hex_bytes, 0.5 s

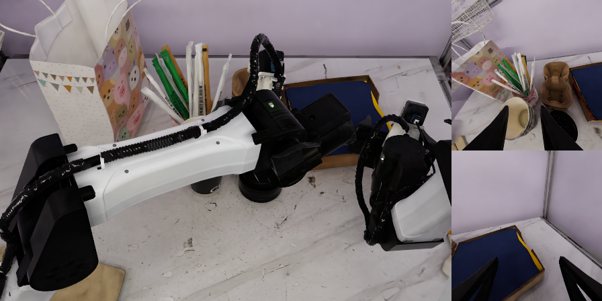R 312 605 513, 32 14 94, 94 4 -33, 93. L 12 495 463, -33 38 87, 92 35 19, 44. Camera 722, -1 79 61, 100 1 0

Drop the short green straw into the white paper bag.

8008008008008008000008087E99EF7C76A1857863
